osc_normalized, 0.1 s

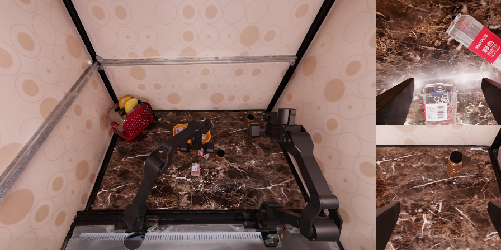R 350 -312 284, 76 -2 -65, -1 -100 1, 86. L 328 2 72, -3 -6 -100, -11 -99 6, 64. Camera -124 55 876, 64 0 -77, -1 -100 -1

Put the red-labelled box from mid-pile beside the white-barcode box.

[0.000, 0.000, 0.000, 0.000, 0.000, 0.000, -0.99, 0.194, -0.013, 0.083, 0.017, -0.198, 0.042, -0.48]
